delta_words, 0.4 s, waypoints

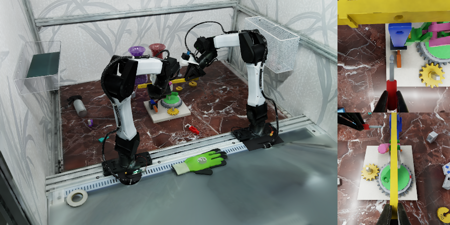R 89 708 1246, -70 66 -27, -35 1 94, 10. L -61 734 1094, -20 88 42, 95 7 32, 12. Camera 861, 0 60 80, 100 0 0

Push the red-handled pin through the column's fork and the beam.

R right 0 close 10 L right 8 up 17 away 15 tipaway 4 ccw 1 tipright 2 close 12
